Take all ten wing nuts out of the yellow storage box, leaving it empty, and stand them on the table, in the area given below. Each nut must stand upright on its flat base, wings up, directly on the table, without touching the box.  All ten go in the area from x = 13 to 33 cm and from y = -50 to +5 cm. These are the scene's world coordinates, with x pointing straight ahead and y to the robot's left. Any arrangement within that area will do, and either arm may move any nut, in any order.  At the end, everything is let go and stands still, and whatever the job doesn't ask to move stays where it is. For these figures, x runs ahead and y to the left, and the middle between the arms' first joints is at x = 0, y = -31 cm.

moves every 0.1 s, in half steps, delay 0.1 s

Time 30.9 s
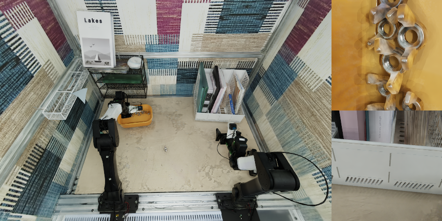C552 R591703370499524597600496502089 L431718411510588546514545412023

L497498490
L497498490
L497494493
L497494493
L497492493
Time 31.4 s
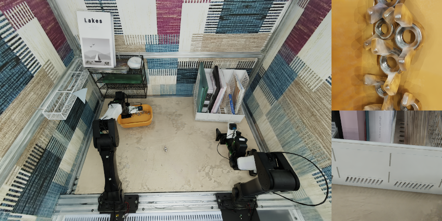C552 R591703370499524597600496502089 L431719411510588546514545412023

L496490495
L496484498
L497482503
L498486501
L498494501
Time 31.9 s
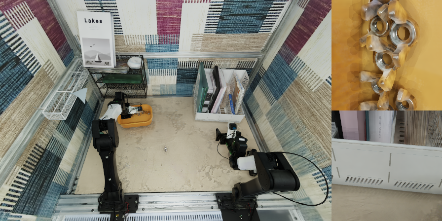C552 R591703370499524597600496502089 L430718410510588546514545412023

hold
L499504498
L500504500
L500504500
L500504500
L500504500
L500504500
L500504500
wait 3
L500504500
hold
L502510499497500500500
L502516499
L500518497494500499500
L500524497494502499500
L502530496492502499500
L502532496492500499500
L502538496492500499500
L502540496492500499500
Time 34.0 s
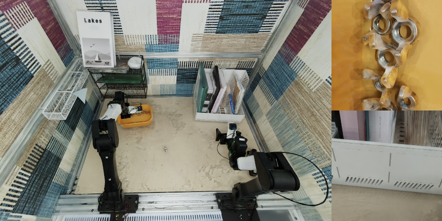C552 R591703370499524597600496502089 L430718410510588546514545412023

L502540496492500499500
L502536496492500499500
L502532496492500499500
L502528496494500499500
L500524497
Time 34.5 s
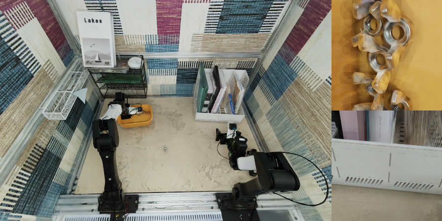C552 R591703370499524597600496502089 L430720410510589545514543411023

L502524499
L502524499
L502522499
L502514499
hold
L501496502
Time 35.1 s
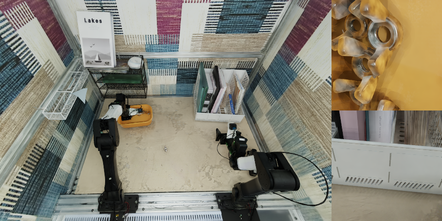C552 R591703370499524597600496502089 L430724409510590542514541410023

L501496502
L501496502
L500496503
L500496503
L500496503
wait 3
L500498500500500500477
L500500500500500500477
L500500500499500498493
L500500500499500498494
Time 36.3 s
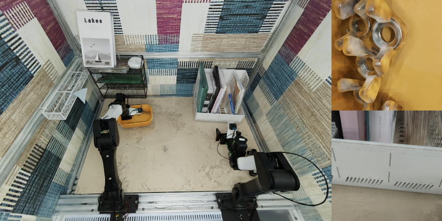C552 R591703370499524597600496502089 L430723410510590543514541410006

L502502499499500498495
L502504496497500500495
L501506494
L502506496
L500506497
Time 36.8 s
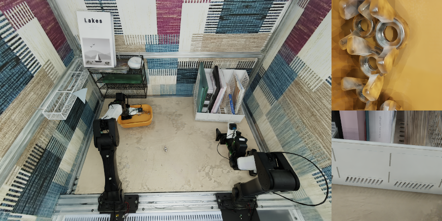C552 R591703370499524597600496502089 L430723410510590543514541410005

L502504499
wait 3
L499486496504500499495
L500472490507500499495
L501442489513500500495
L501412489518500501495
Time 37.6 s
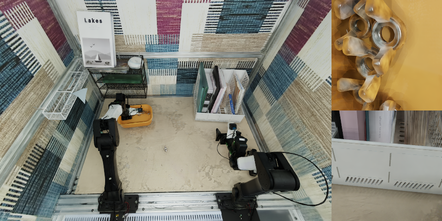C552 R591703370499524597600496502089 L430723409510590543514541410005

L510370490525492495495
L517336496532486492495
L539350484528482487495
L559382471519484485495
L574422458509486482495
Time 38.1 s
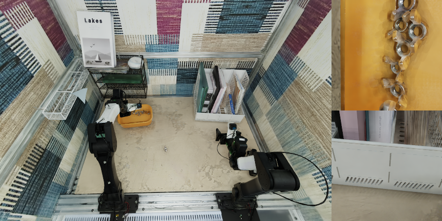C552 R591703370499524597600496502089 L433704407510584553521550416005

L576450451502488483495
L570462443499486483495
L567460440499484483495
L544460459503486487495
L543462458501486489495
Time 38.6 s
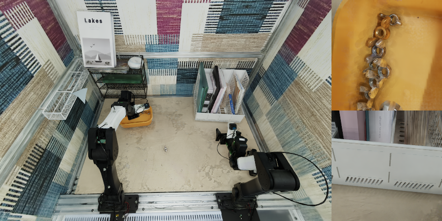C552 R591703370499524597600496502089 L449700397516584551530545416005

L543468452500486487495
L554476436496486485495
L542472450500490490495
L542470450500488490495
L541474446498486488495
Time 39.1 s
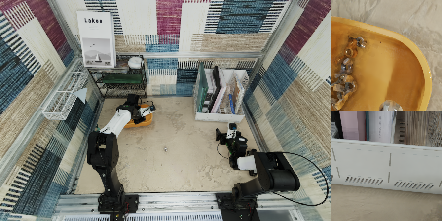C552 R591703370499524597600496502089 L459699388520586548537539416005

L547482431494484487495
L535480448498488488495
L534480447498486488495
L532484441498484488495
L539486427496484488496
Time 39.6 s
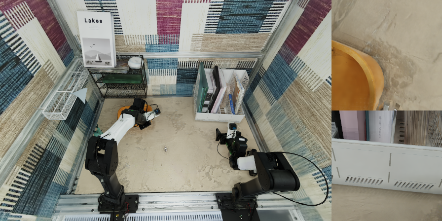C552 R591703370499524597600496502089 L468700378522587543544531416005

L532480448500488490496
L528480449500486490496
L523488440497484490496
L527496422494482489496
L523490443498488491496
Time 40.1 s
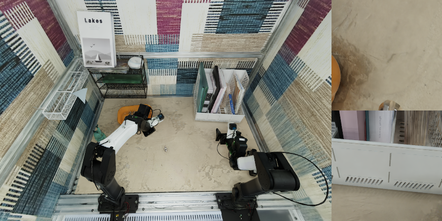C552 R591703370499524597600496502089 L475701365524589539551522417005

L520490442498486491496
L516496438495484491496
L517506422492482491496
L516498443497486493496
L510504446495484494496
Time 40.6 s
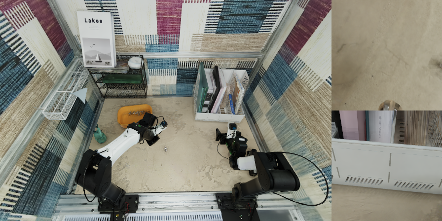C552 R591703370499524597600496502089 L481704352526591533557514419005

L506512441491482495496
L507524422488480494496
L506512444493486495496
L500520449492486499496
L495528453490488503496
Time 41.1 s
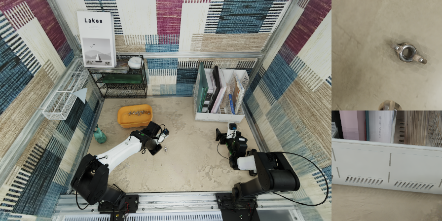C552 R591703370499524597600496502089 L484709339525593526563505422005

L493538444487490506496
L491542448486494509496
L490540462489496509496
L487538472490498510496
L485538476490498510496
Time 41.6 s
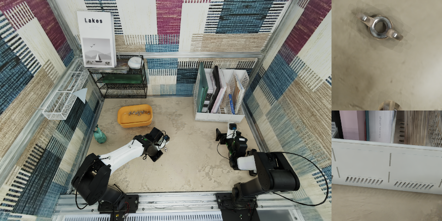C552 R591703370499524597600496502089 L484716331521596518565500424005

L488528482493500508496
L487522484496500508496
L489520486496500508496
L487522487496500508496
L487524487495500507496
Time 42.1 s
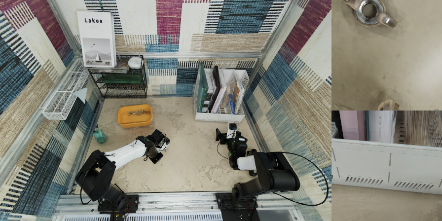C552 R591703370499524597600496502089 L484720329518598513565498424005

L484524487495500507496
L487522487495500507496
L488516492498500507496
L489510493
L491506495
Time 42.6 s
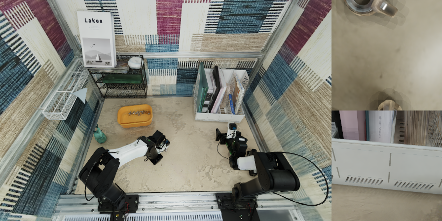C552 R591703370499524597600496502089 L483723327515598509565497424005

L491504495
L492504496
L491504495
L493502495
L495500497
L496500498
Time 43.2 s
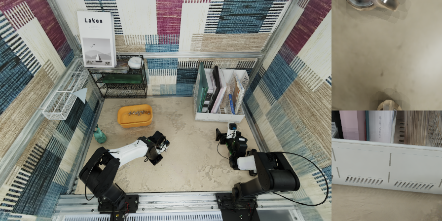C552 R591703370499524597600496502089 L482724327514599509565498424005

L496500498
L496500498
L496500498
L496500498
hold
